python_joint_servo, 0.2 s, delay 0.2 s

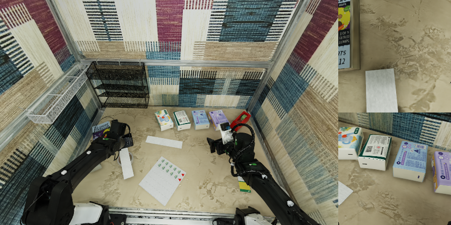R joints 9 58 35 0 -11 -8, 345 -222 198, 86 32 -40, 37 -93 5, 92. L joints -12 77 52 -29 -16 -25, 349 277 129, 60 15 -79, 29 -95 4, 75. Camera -102 -1 834, 69 3 -72, 3 -100 -1
right.servo_j([0.156, 1.019, 0.617, -0.004, -0.188, -0.141])
right.gripper.move(0.092)
left.servo_j([-0.210, 1.337, 0.911, -0.513, -0.277, -0.434])
left.gripper.move(0.075)

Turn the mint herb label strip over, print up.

right.servo_j([0.294, 1.113, 0.935, -0.438, -0.283, -0.250])
left.servo_j([-0.321, 1.351, 1.055, -0.970, -0.291, -0.776])
left.gripper.move(0.074)
